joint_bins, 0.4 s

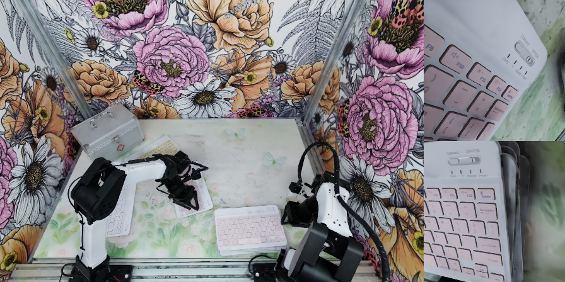R joints -30 71 47 -76 -17 -30, 145 -332 95, 0 34 -94, -4 -94 -34, 40. L joints -36 116 74 -46 37 -8, 235 8 31, -34 -49 -80, -38 -71 60, 40. Camera -147 -66 877, 65 0 -76, -1 -100 0

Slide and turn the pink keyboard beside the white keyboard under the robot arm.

128 128 128 128 128 128 108 127 143 150 98 122 181 110
